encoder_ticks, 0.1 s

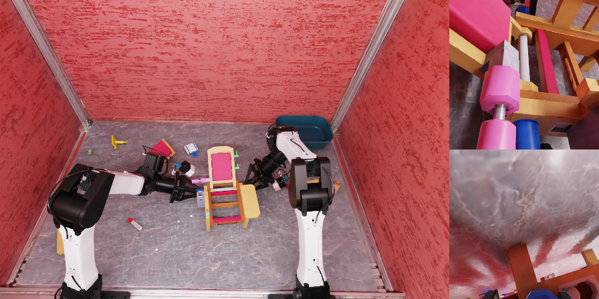R joints 6 136 112 -83 -38 88, 381 -160 54, -30 58 -76, -95 -12 28, 37. L joints -18 118 60 7 63 32, 350 30 53, -1 -93 -36, -96 -9 25, 18. Camera -117 -55 872, 63 -1 -78, 1 -100 2
2115,3597,3322,1099,1616,3053,37,1844,3391,2732,2129,2762,2407,18

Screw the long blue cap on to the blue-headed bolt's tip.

2112,3593,3332,1096,1620,3047,39,1856,3392,2737,2128,2755,2409,11
